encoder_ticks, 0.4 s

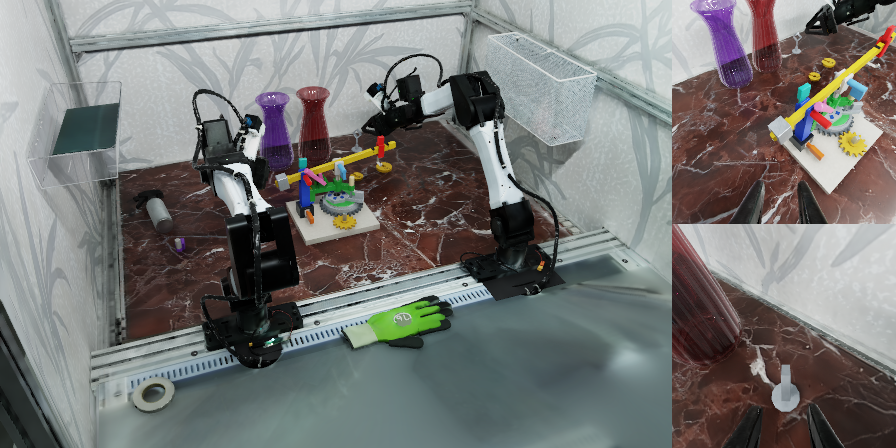R joints 4 133 97 1 -29 -19, 611 -188 94, 69 53 -50, 61 -79 0, 31. L joints 3 42 39 -30 36 22, 254 215 225, 69 -56 -45, -63 -78 -1, 24. Camera -805 397 861, 76 -26 -60, -32 -95 0
2089,3558,3155,2063,1718,1833,31,2078,2531,2491,1707,2456,2296,24

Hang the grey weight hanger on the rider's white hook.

2089,3558,3156,2063,1718,1833,32,2085,2521,2478,1691,2449,2293,24
